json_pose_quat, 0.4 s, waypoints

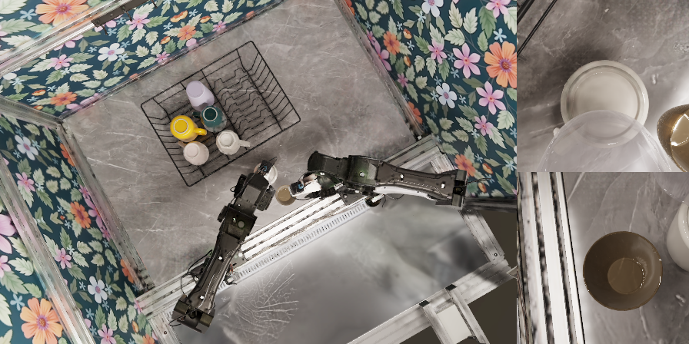R 97 -86 164, -6 59 -81, 97 -15 -17, 38. L 187 35 177, 25 -41 -88, -82 -57 3, 70. Camera 170 44 1216, 5 -2 -100, -48 -87 0
{"right": {"position": [0.097, -0.086, 0.164], "rotation": [0.260, -0.737, -0.599, -0.173], "gripper": 0.038}, "left": {"position": [0.187, 0.035, 0.177], "rotation": [0.127, 0.860, -0.446, 0.213], "gripper": 0.070}}

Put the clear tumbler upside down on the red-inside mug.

{"right": {"position": [0.089, -0.080, 0.158], "rotation": [0.197, -0.656, -0.716, -0.137]}, "left": {"position": [0.188, 0.037, 0.165], "rotation": [0.109, 0.862, -0.450, 0.206], "gripper": 0.029}}
